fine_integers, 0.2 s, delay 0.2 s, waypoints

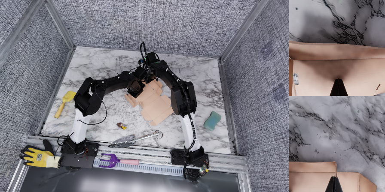R 475 -28 49, 28 27 -92, 69 -72 0, 1. L 381 13 16, 20 -20 -96, 76 -59 28, 0. Camera -106 -50 915, 46 3 -89, 9 -100 2
47545,-2788,4901,-27262,-10934,-5511,63,38140,1318,1588,25778,12561,1393,0

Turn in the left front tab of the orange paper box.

47038,-3121,4790,-26358,-10629,-7284,0,36391,2461,-726,26542,13036,974,0
